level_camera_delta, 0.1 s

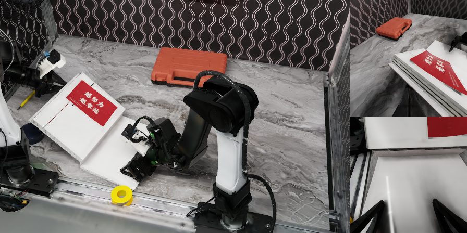R -131 915 758, -72 60 36, 45 0 89, 93. L -352 807 972, 82 52 22, 25 2 -97, 0. Camera 938, 0 70 72, 100 0 0

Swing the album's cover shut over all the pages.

R502503498499500499501 L529464490497498497500
